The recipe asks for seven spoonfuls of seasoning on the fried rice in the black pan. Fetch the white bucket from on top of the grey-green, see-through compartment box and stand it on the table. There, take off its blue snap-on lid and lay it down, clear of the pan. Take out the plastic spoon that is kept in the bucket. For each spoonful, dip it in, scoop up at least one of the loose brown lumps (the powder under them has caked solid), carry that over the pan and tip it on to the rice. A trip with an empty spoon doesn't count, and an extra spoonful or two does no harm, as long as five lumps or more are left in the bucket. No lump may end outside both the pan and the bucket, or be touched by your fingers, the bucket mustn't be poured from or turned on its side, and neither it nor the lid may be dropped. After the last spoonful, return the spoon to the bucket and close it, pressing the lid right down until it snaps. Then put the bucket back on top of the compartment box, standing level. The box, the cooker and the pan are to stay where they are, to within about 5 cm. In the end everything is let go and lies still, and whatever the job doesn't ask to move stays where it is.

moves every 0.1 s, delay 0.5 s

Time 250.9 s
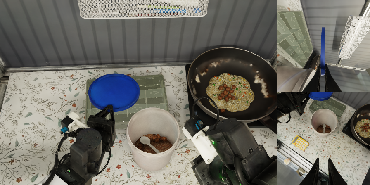C556 R532659310468584544581501558022 L479676354526518595504402518009

L527487466507521495492
L527488466507521495492
L525489468507519495492
L521494471506517496492
L517498476505514496492
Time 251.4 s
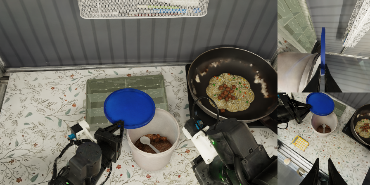C556 R532659310468584544581501558022 L487679345545518587508402516009

L513501479505511496492
L511501483505509497492
L508504487504506498492
L504505490503504498492
L502507492503503498492
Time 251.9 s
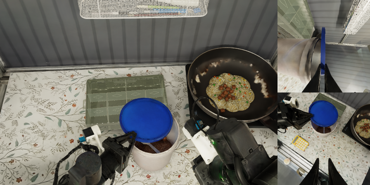C556 R532659310468584544581501558022 L496679337562515577509401512009

L502509492502503499492
L502510492501503499492
L501510492
L500509491
L499508490
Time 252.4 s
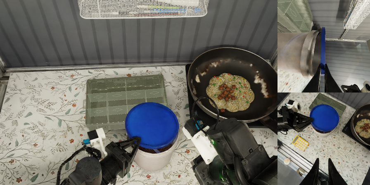C556 R532659310468584544581501558022 L498681334566511574507401508009

L499508491
L500508491
L500507492
L500507492
L500507492
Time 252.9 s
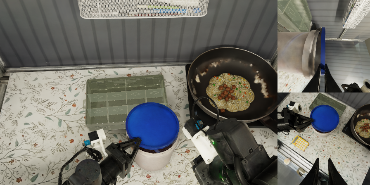C556 R532659310468584544581501558022 L498682334567509574505400507009

L500507493
L500506494
L500506496
L500506496
L500505497
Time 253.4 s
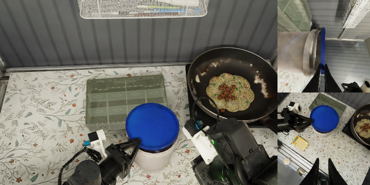C556 R532659310468584544581501558022 L498682333567508573505400506009

L500505498
L500505499
L500505500
L500502501
L500502501
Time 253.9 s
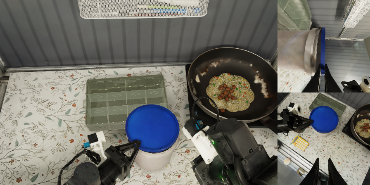C556 R532659310468584544581501558022 L498682332568508573504400506009

L500502501
L500502501
L500502501
L500502501
L500502501
L500502501
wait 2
R500500500500500500478 L500501501500499501514
R500500500500500500478 L500499501500499501512
R492504512498500499493 L500497501500499500510
R485509523497500498500 L500501501
R477512533496500498500
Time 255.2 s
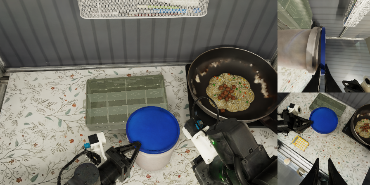C556 R532659310468584544581501558014 L498683332569509572506400507009

R474512539497500498500
R473508540499500499500
R479502531
R479503530500500501500 L498501498
R478505532499500500500 L496501496
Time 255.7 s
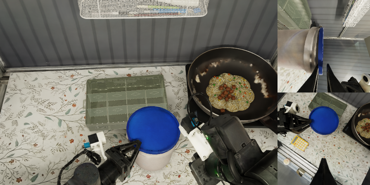C556 R528663316471587539581501558000 L498682332568508573505400506019

R474508538499500499500 L494501494
R481508528 L494501495
R483512525499500500500 L491501492
R485511523500500500500 L489501490
R482510527 L487501488
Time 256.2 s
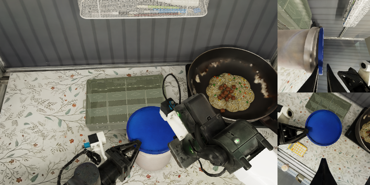C556 R519667328473589537582501558000 L498682332568509572506400507019

R486508521 L490500492
R489507517 L491489494506500494500
R491505514 L491476495511500489500
R490505514 L490473495513500487500
R491506514 L492466497514500485500
